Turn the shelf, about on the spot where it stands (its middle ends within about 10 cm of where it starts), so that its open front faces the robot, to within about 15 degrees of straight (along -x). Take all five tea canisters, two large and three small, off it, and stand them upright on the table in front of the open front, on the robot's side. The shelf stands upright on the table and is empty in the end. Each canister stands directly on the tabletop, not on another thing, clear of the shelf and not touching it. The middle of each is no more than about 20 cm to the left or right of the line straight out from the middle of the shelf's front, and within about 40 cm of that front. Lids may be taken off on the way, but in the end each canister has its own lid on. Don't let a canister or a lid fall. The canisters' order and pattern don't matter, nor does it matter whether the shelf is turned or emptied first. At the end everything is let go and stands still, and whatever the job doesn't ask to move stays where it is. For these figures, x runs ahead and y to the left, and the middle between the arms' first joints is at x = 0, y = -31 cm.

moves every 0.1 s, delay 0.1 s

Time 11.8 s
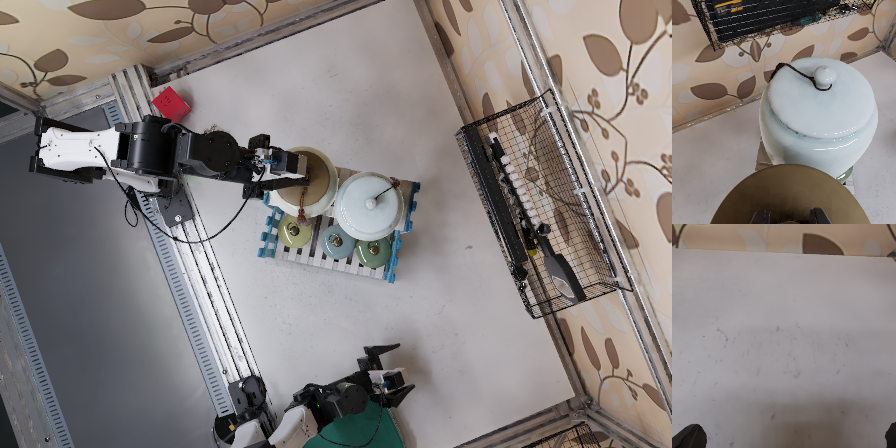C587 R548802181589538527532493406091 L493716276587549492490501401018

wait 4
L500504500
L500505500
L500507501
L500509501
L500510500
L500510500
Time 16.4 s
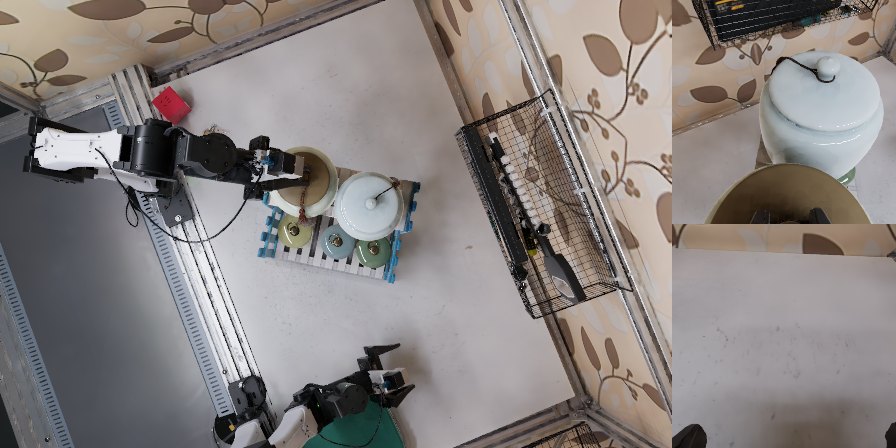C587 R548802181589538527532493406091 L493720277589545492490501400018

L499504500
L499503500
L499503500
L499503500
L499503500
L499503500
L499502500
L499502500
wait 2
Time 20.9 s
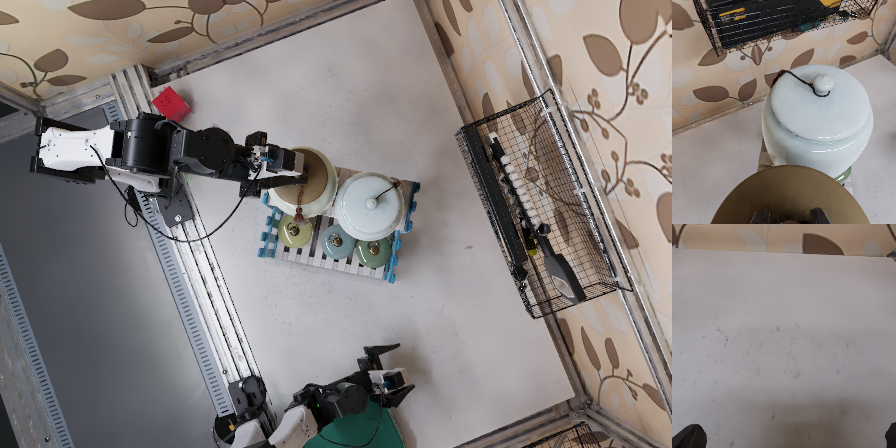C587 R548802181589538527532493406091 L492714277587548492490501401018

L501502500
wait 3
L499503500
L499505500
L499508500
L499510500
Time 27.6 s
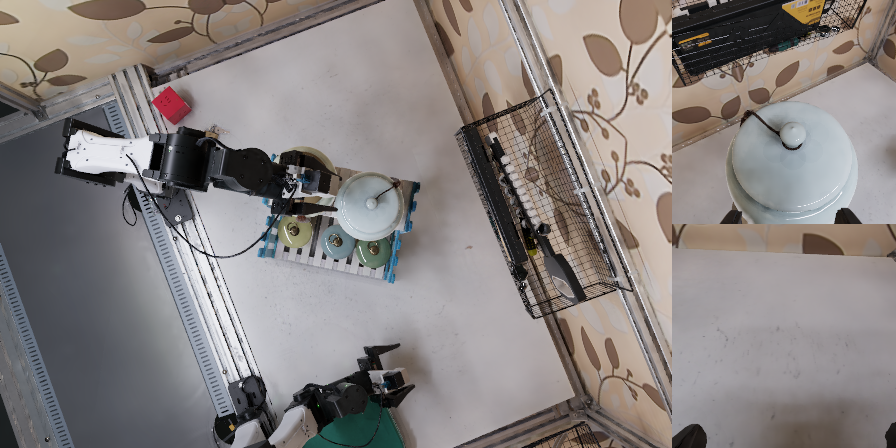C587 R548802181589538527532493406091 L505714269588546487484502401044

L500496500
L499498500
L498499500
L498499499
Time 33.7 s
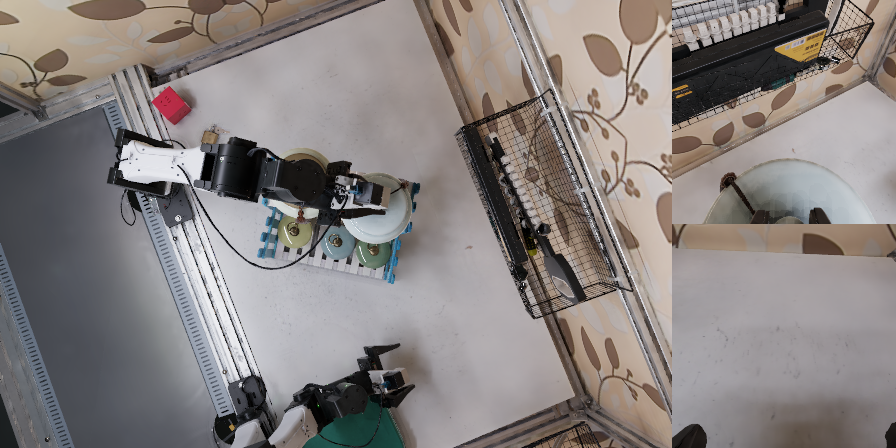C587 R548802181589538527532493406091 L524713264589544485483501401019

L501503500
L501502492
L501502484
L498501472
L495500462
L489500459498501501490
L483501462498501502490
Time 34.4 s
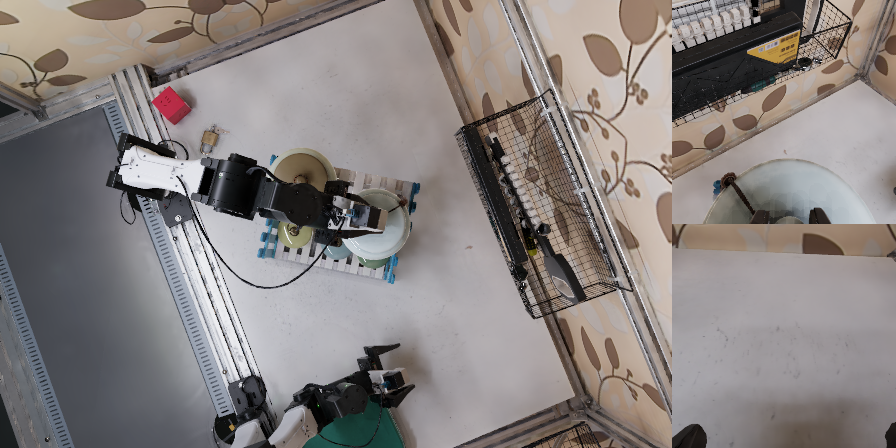C587 R548802181589538527532493406091 L523712254588544483480503402019

L484502475498500502490
L480504479499500502490
L475505478499500502490
L474499481499500500490
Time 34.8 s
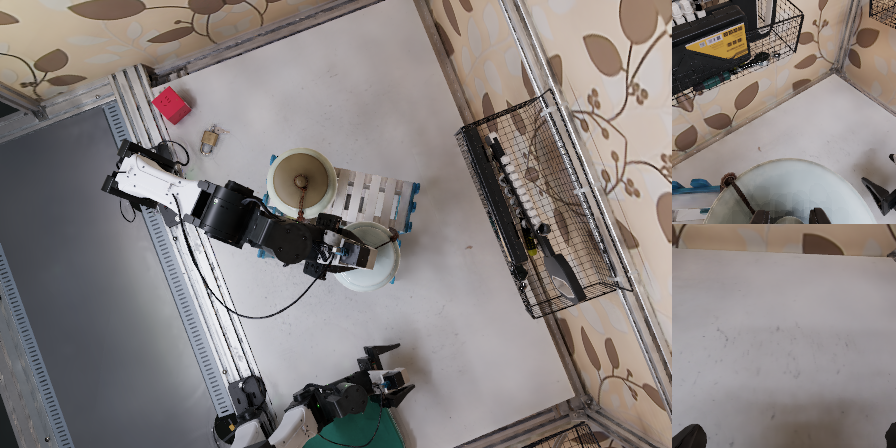C587 R548802181589538527532493406091 L519715242586546478474503403019

L471496479497501497490
L471497478496501496490
L476498484496500496490
L480502484496500496490
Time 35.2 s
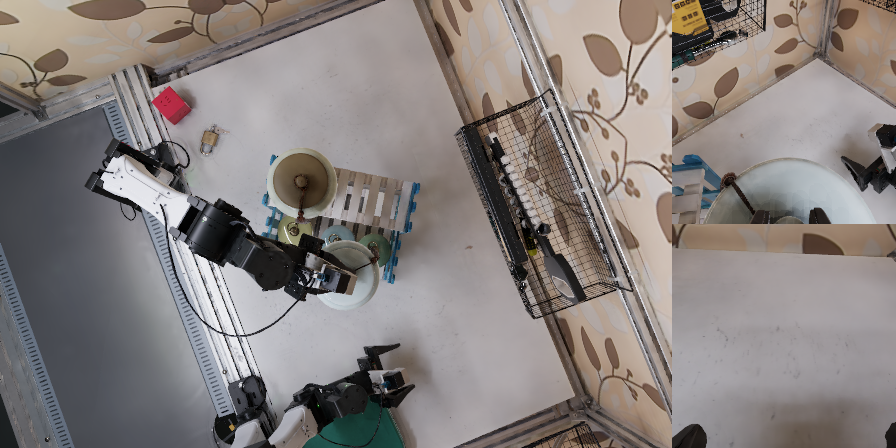C587 R548802181589538527532493406091 L509721231583548474468504405019

L483508483496500496490
L486508487497499497490
L485510486497499497490
L484511485496500496490
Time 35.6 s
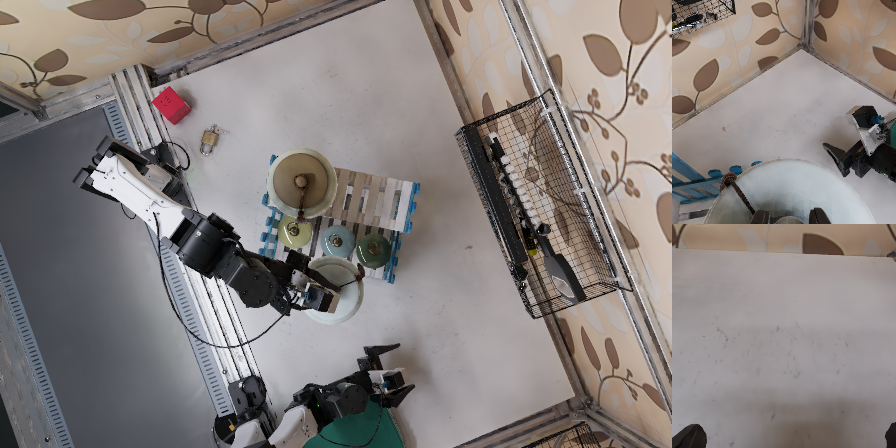C587 R548802181589538527532493406091 L504728224582549470464504407019

L485509488496499495490
L483511489496500496490
L483512489495500496490
L484510492495500496490
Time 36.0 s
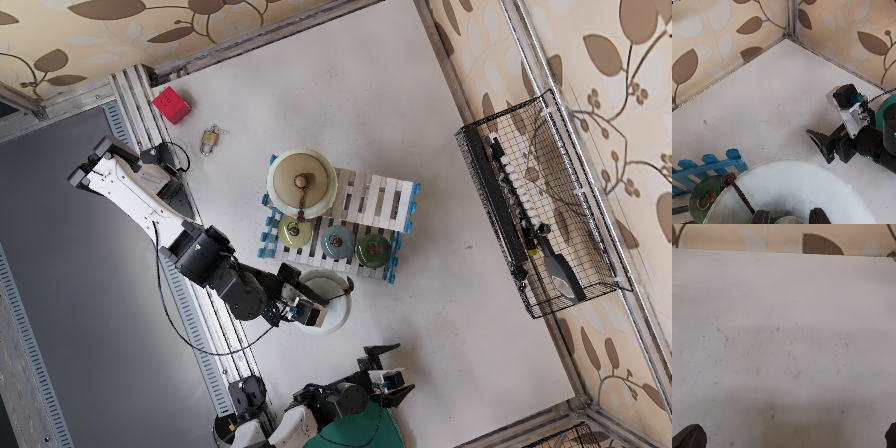C587 R548802181589538527532493406091 L499737219581549467460505408019

L482512493495500496490
L481514493495501496490
L482511495495501496490
L481513496495501496490
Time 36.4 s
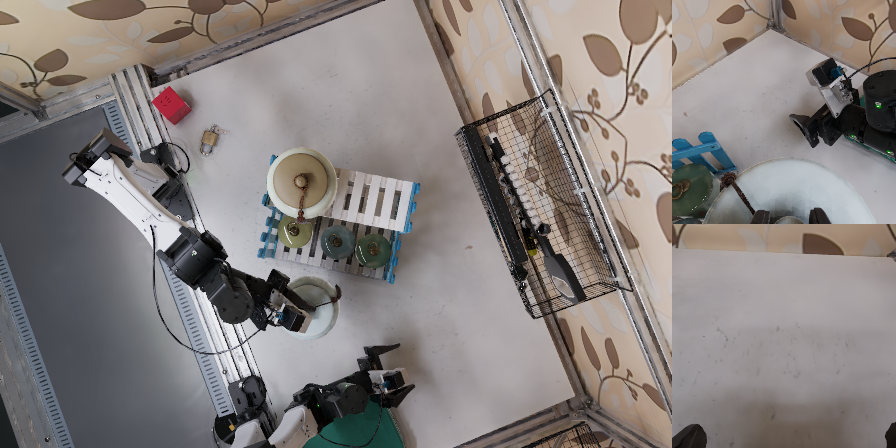C587 R548802181589538527532493406091 L492747215579549463456504411019

L480514496495502496490
L482513498495501496490
L481514498496502497490
L480516498495503497490
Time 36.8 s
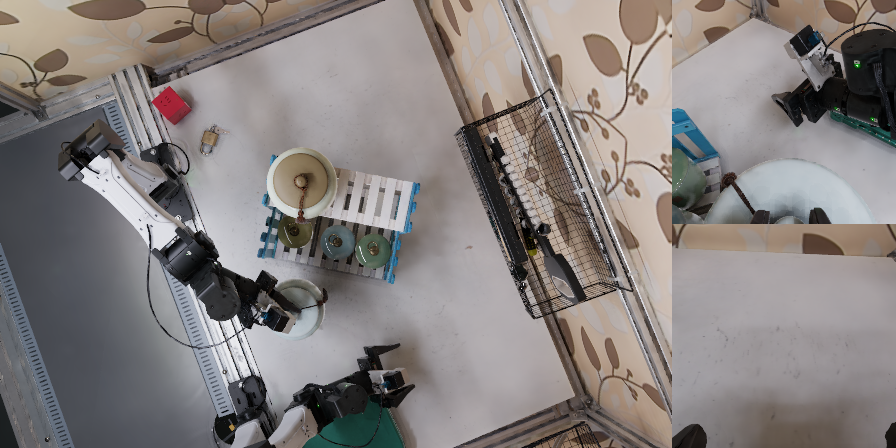C587 R548802181589538527532493406091 L484758213577549458450504413019

L481513499495502497490
L479516499496503497490
L478517498496504497490
L481515499496504497490
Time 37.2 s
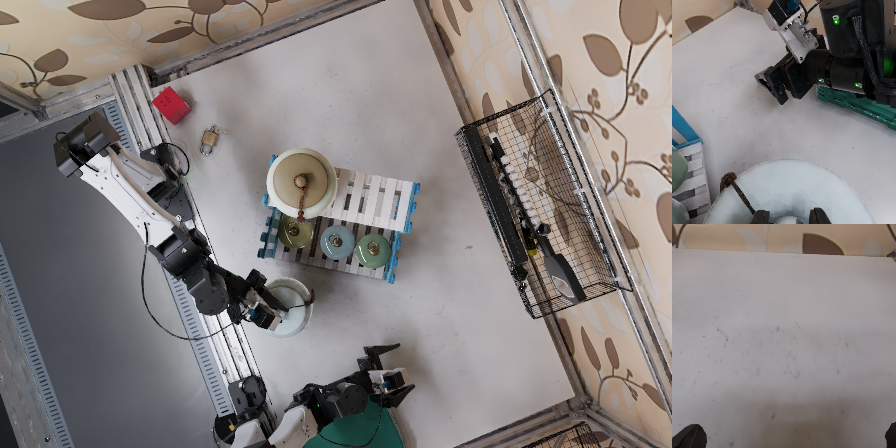C587 R548802181589538527532493406091 L476767213574548453445504416019

L480518498496504498490
L480519497496505498490
L482516496496504498490
L485516496496504498490
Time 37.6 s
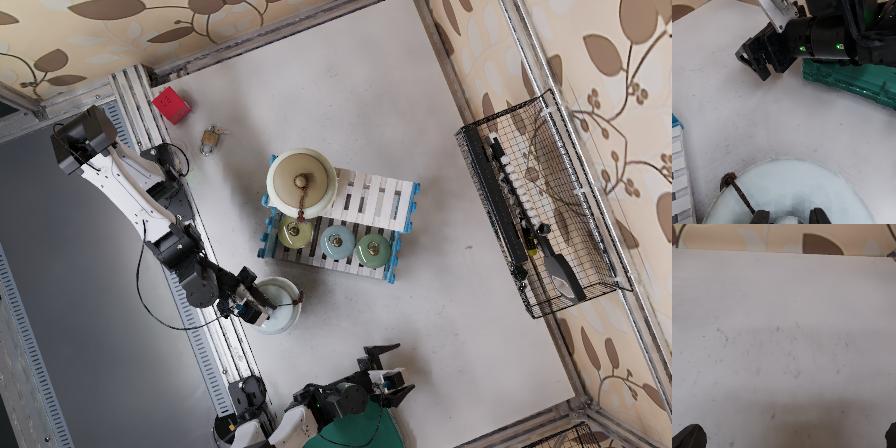C587 R548802181589538527532493406091 L469776213572548450441504419019

L489514496496503498490
L492511497496502497490
L495510496496501498490
L497508496496501498490
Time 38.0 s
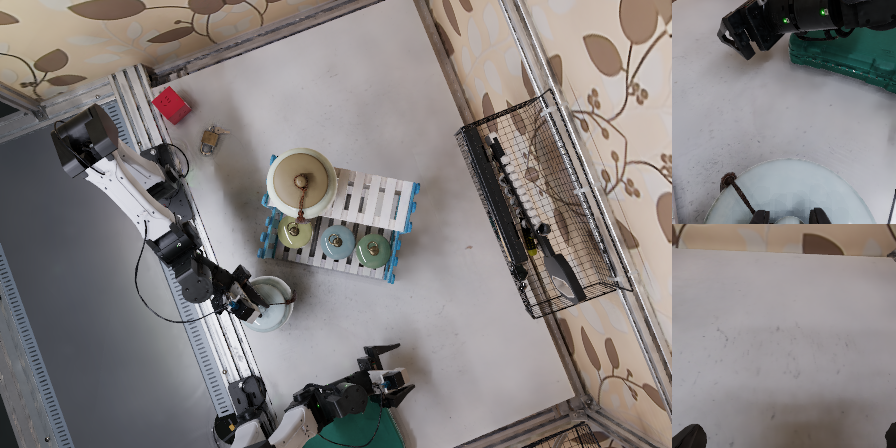C587 R548802181589538527532493406091 L465784213570547446438503422019

L500507496497500498490
L500509497
L500509497
L500510498
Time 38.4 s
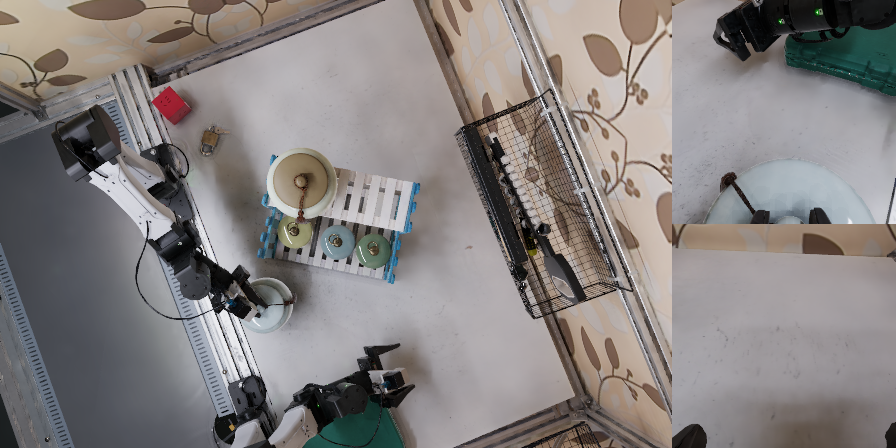C587 R548802181589538527532493406091 L464785213571544445438502422019

L501511498
L501513498
L501514499
L500511499
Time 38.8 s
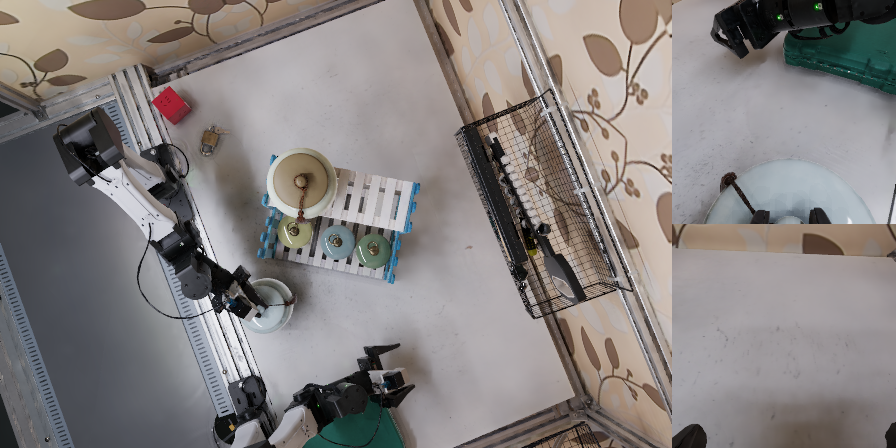C587 R548802181589538527532493406091 L464788213571543444438502422019

L500507499
L500505499
L501506499
L501506500
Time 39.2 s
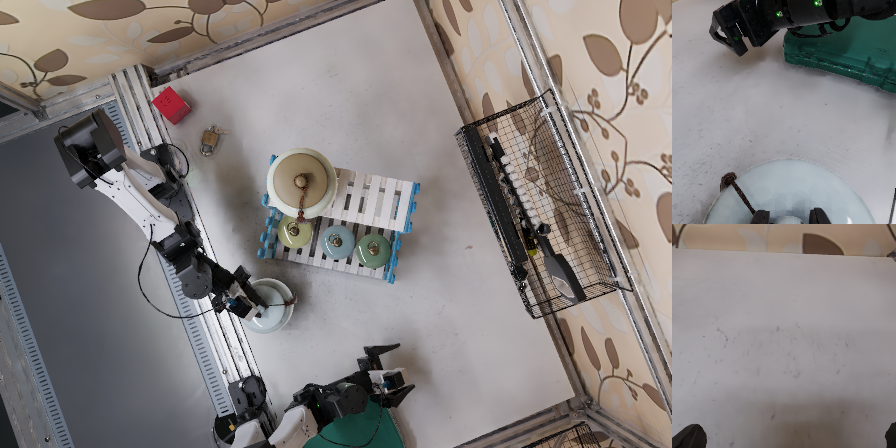C587 R548802181589538527532493406091 L464788213571543444438502422019

L500506500
L500505501
L500505501
L500505501
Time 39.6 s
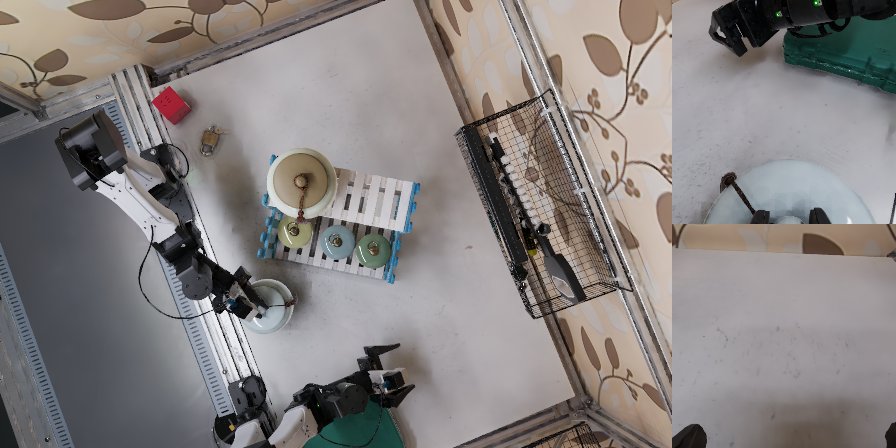C587 R548802181589538527532493406091 L465789212571542444438502422019

L499505501
L499504501
L499505502
L499504501
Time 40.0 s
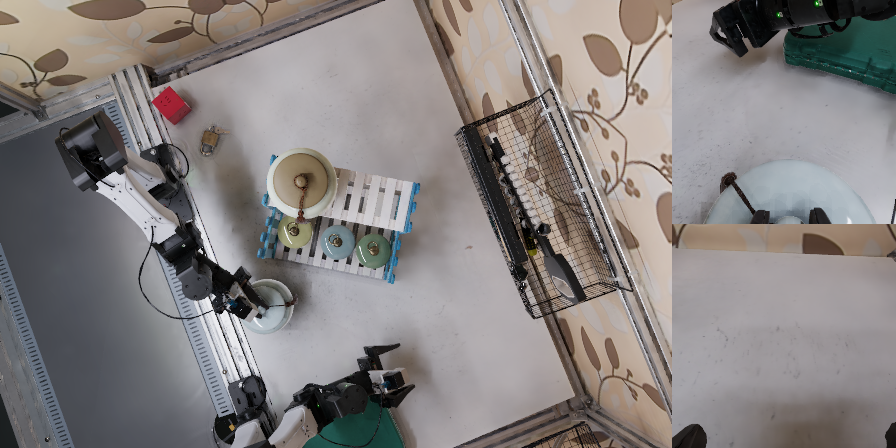C587 R548802181589538527532493406091 L465789212572542444438502422019

L499504501
L499504501
L499504502
L499504501502500502527
L499504501502500502527
L499504501502500502523
L498508503503500502500
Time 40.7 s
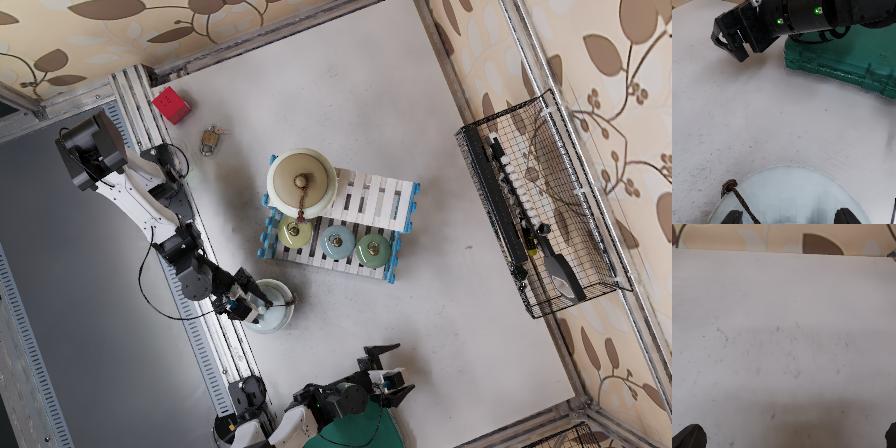C587 R548802181589538527532493406091 L465787212572541444438501421044

L497510504503500503500
L497510504503500503500
L494498507503500503500
L490484509502500502500
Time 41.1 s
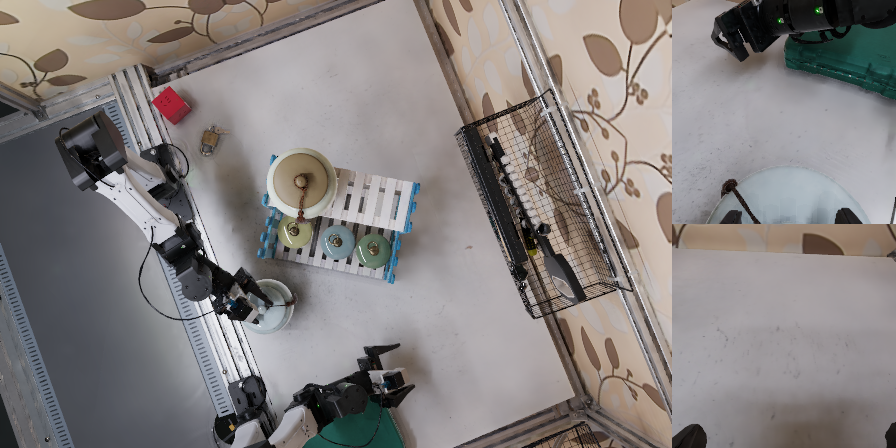C587 R548802181589538527532493406091 L465788212572542445438501421045

L493467513497497504500
L498456514492493506500
L501470513493493507500
L504480516493490511500
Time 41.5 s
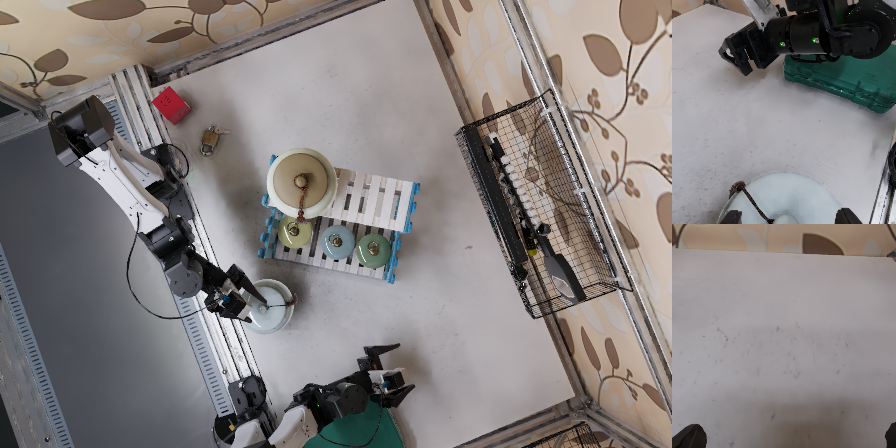C587 R548802181589538527532493406091 L463776214572540443440495420045

L507485520492487514500
L510476523488485515500
L510466525484483514500
R495490507500498500500 L508465528483482514500
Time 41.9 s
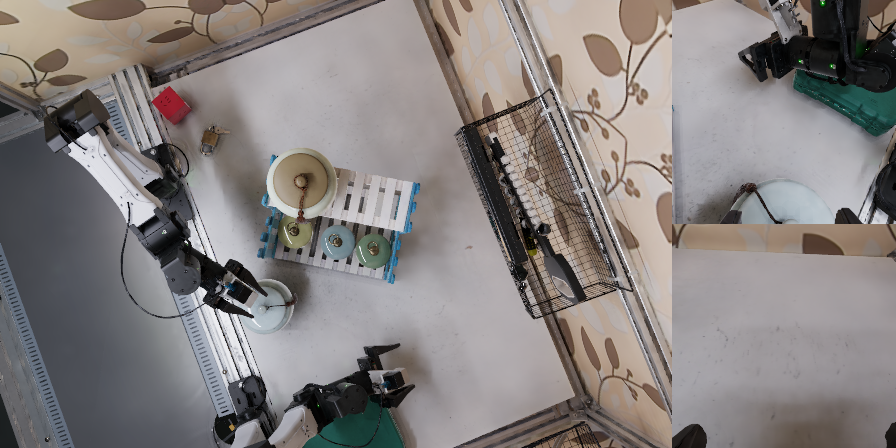C587 R548802181589538527532493406091 L465767218574542448451480415045

R489481514500496500500 L506467530484482515500
R482465524501492500500 L504468533485482515500
R477455532501490500500 L504468536485481514500
R474452535500489501500 L502468539485481514485
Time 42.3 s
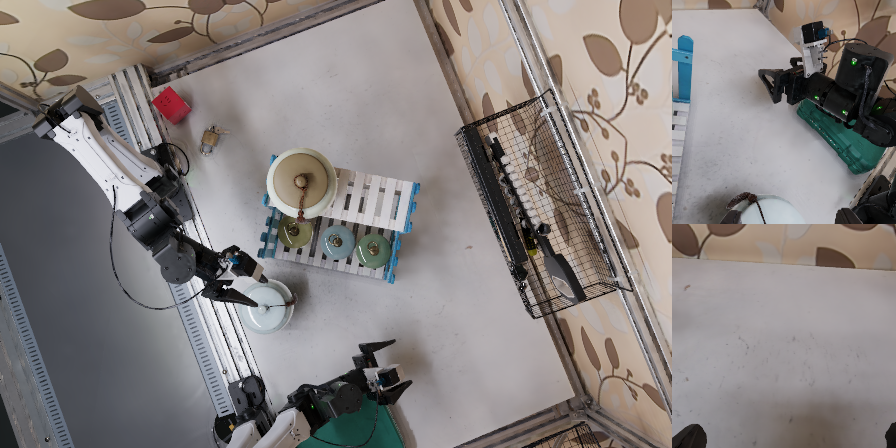C587 R544791188587534535539494408091 L468751227579541454472457414045

R470456535498490504500 L502469540485481514485
R468462534496490506460 L500470542485481513491
R468464532496490507460 L499472541485481513500
R472470526496492506473 L497480537487483512500
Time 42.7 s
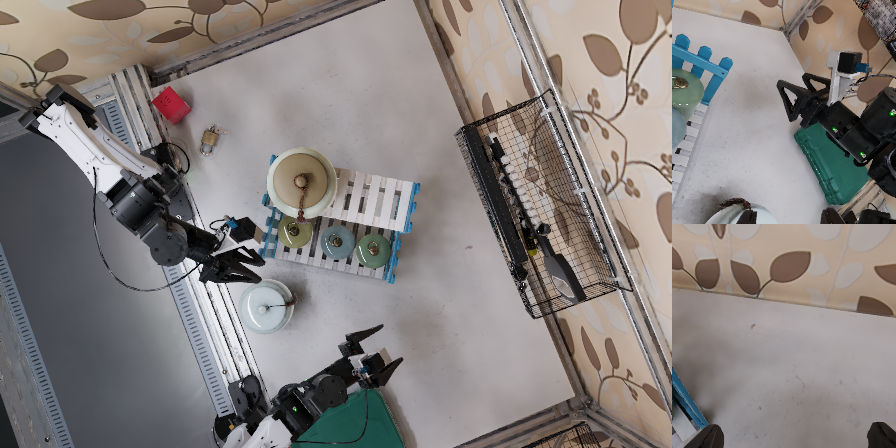C587 R536774201583530548551494414063 L470739237583541462492442419030

R476474521496494506493 L496486532489485512500
R478477518496495505500 L495491529490487511500
R485484511496497504500 L496496522493491509500
R485481512498497503500 L496496521493492508500
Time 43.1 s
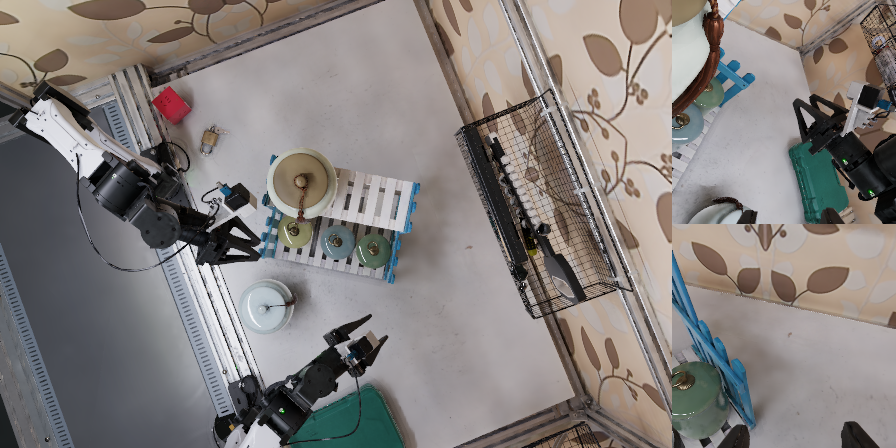C587 R528764210576534555560494420046 L470731247585543470509431428030

R484477514498497502500 L496495521492492508500
R480469520500495501500 L495491523491490508500
R486474515500496501500 L496493517493493506500
R487478514499497502500 L495496517493492507500
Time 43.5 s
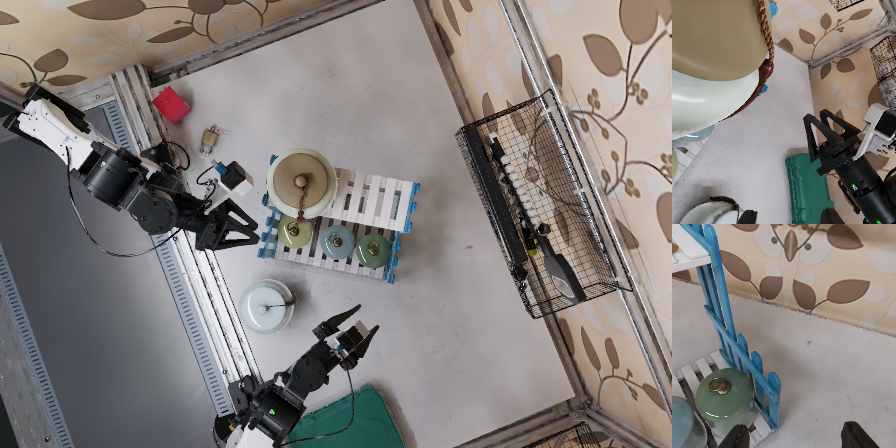C587 R522755216572534560565494424046 L470726254586545475520426436030

R485480516498496502500 L496499519492492508500
R480475522498494502500 L496495523491490508500
R485479516499496501500 L496497517493493507500
R486479515499497502500 L496498516493493507500
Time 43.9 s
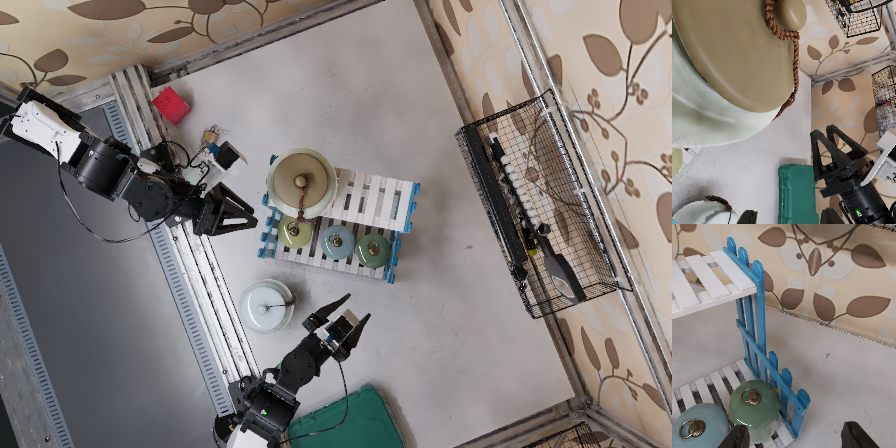C587 R517747223568534565570495429046 L469723261586547480529422445030

R484480517498497502500 L495500517492492508500
R480474522498495502500 L495497522491490508500
R485479516499496501500 L495500516493493506500
R485480515499497501500 L496502515492493507500
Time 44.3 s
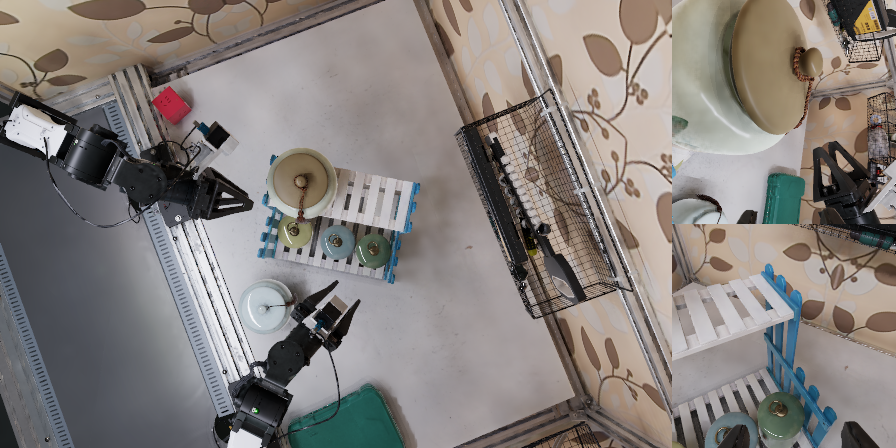C587 R511737231563533570576495435046 L468718269587548486538418457030

R483481517499496501500 L495503516492492508500
R478476523499495501500 L495498521490490507500
R484481516499496501500 L495499515492493506500
R484482516499497501500 L494502515492494507500
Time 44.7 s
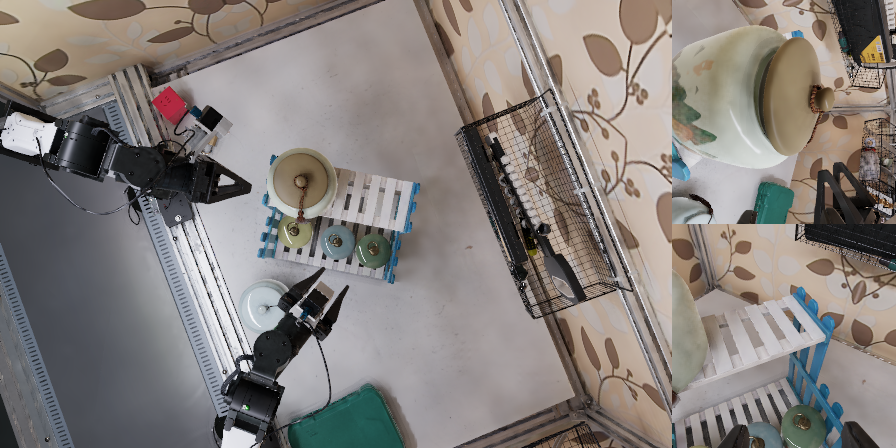C587 R506731237559533574579495439046 L467717274586550491545417467030

R482483518499497502500 L494503515491493507500
R476479525499495502500 L495502519490491507500
R481484518499497501500 L496503513492494506500
R482486518499498501500 L495503511492495506500
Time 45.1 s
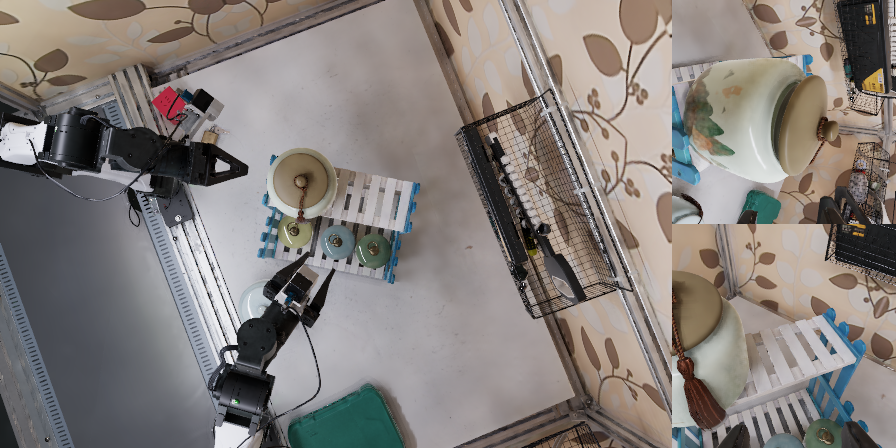C587 R498723245553532579584496445046 L466715282585553497551416481030

R480487520499498501500 L496503511492495506500
R476484527500497501500 L496502515491493506500
R482489520 L496503510493495505500
R485492517500499501500 L497504506494497505500
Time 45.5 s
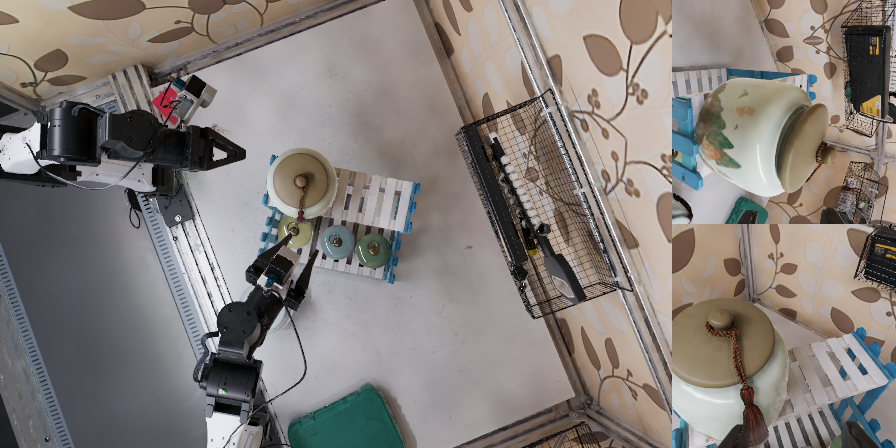C587 R492718252549532581586497449046 L465714287584555500554417491030

R488495516 L497505502495499504500
R487494518500499501500 L498503504496498504500
R487496518 L498504503496499503500
R490497514 L499503503496499503500
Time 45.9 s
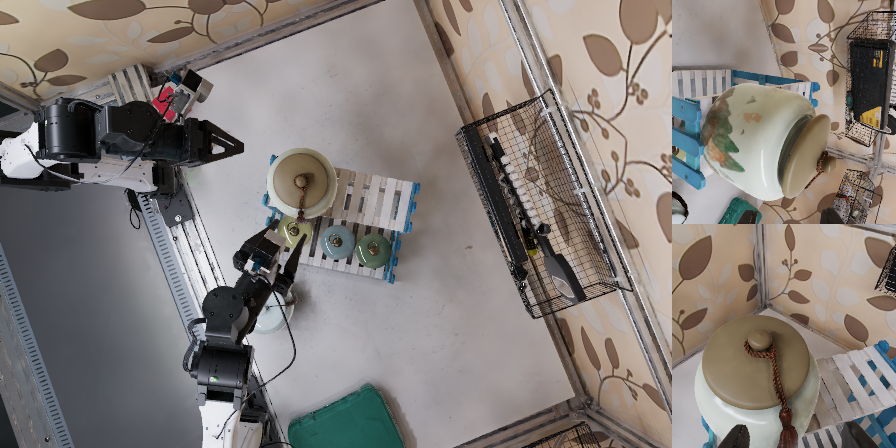C587 R487716259546532583588498452046 L464714289582557501557418496030

R494498508500501501500 L499504501497500503500
R495499507 L499503499498501502500
R496500506 L500504498
R495500508 L500504499
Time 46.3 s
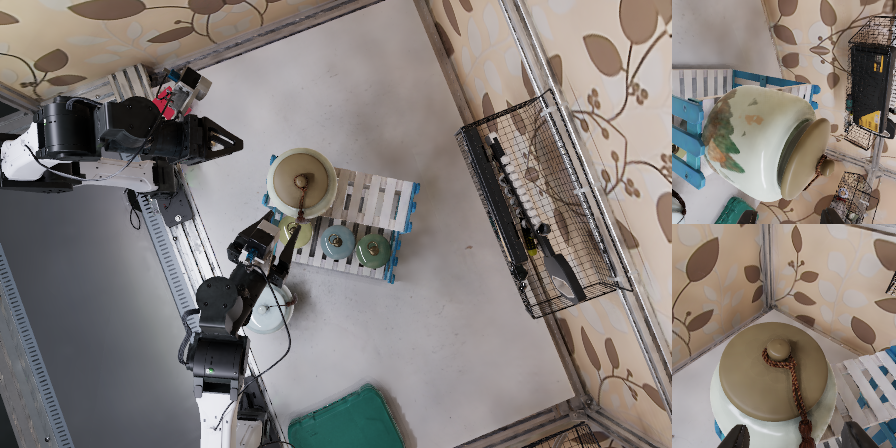C587 R485715261546532583588498452046 L464714290582557501557418498030

R494501509500501501500 L500504499
R494501509 L500504499
R495500508 L500504499
R496500506 L500504500
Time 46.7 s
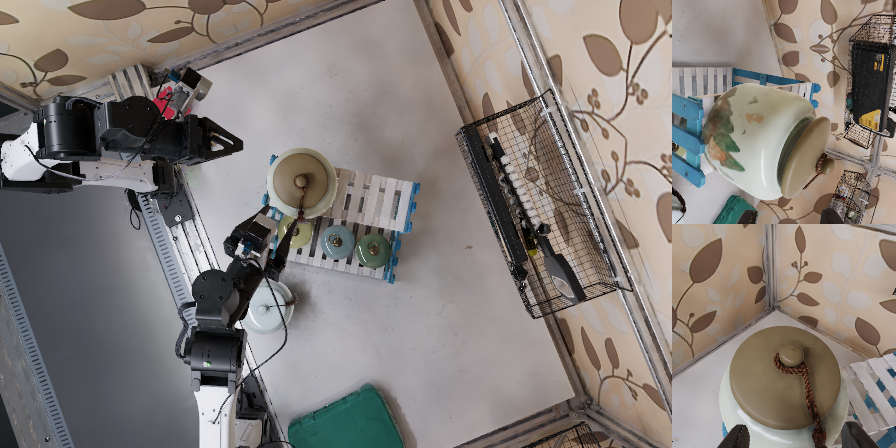C587 R484715264546532583588499452046 L464714290582557500557418499030

R498500503 L500503500
L500503500
L501503500
L501502500
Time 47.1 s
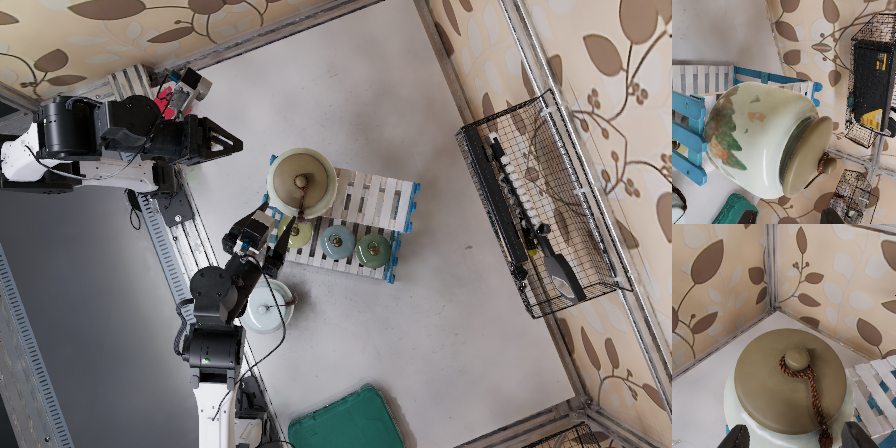C587 R483715264546532583588499452046 L464715290581558500558419499030

hold
hold
hold
hold
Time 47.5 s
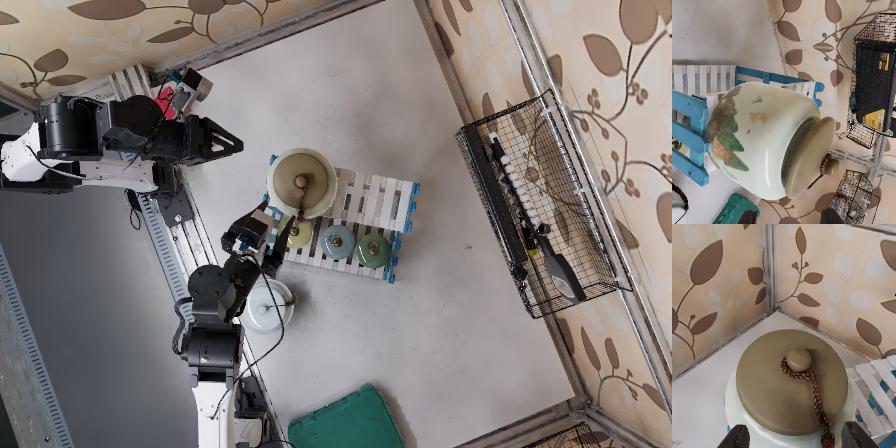C587 R483715265546532583587499451046 L464715290581558500558419499030

hold
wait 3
R504500507503499501500
R509501515505499502500
R514502523508499504500
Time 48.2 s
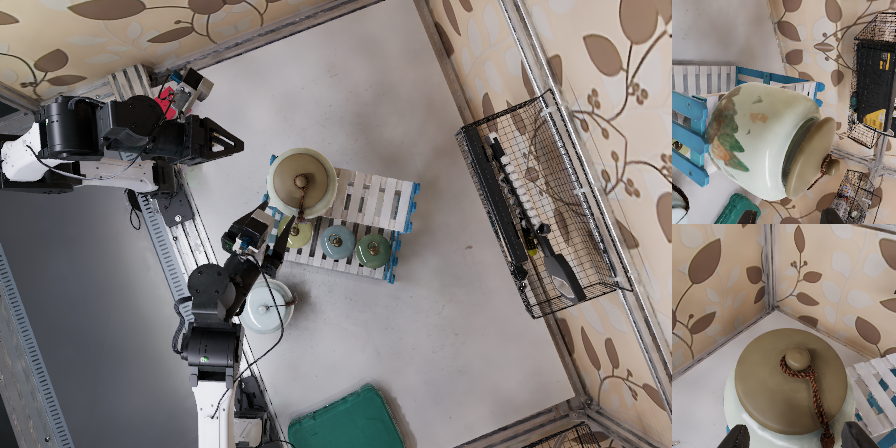C587 R483715265546532583587499451046 L464715290581558500558419499030

R517503529510499505500
R519502530510499506500
R517500530511498506500
R514498527510497504500
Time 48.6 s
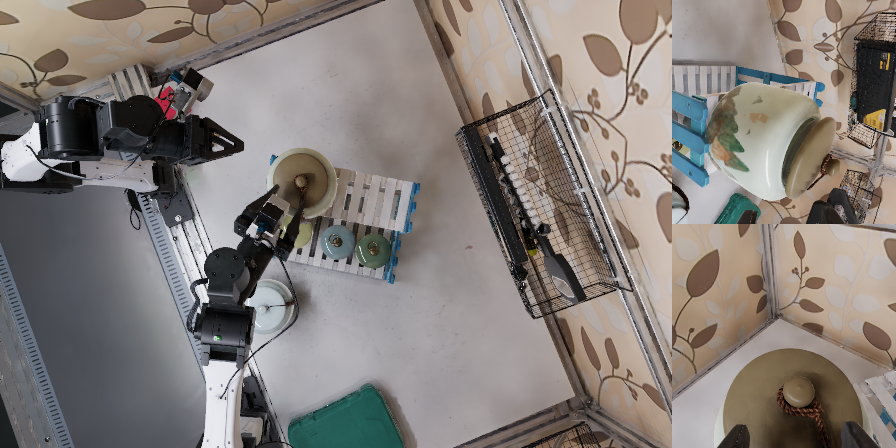C587 R488718273546529584586505450046 L464715290581558500558419499030

R511496524509497503500
R509494519508498502500
R507493515507498501500
R505493509505498501500
